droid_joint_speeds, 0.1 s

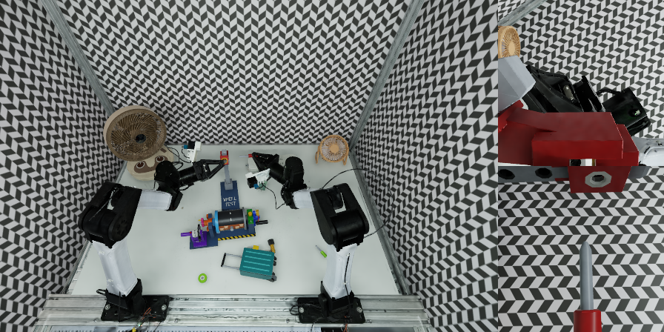R joints 16 112 57 56 -31 -90, 482 -73 204, 68 73 0, 0 0 100, 13. L joints -15 113 53 72 54 -68, 414 51 241, 34 -93 14, -54 -7 84, 41. Camera -114 -60 871, 64 1 -77, 1 -100 -1

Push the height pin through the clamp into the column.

[0.00, 0.00, 0.00, 0.00, 0.00, 0.00, 1.00, 0.00, 0.08, 0.00, 0.16, 0.00, -0.01, 0.69]
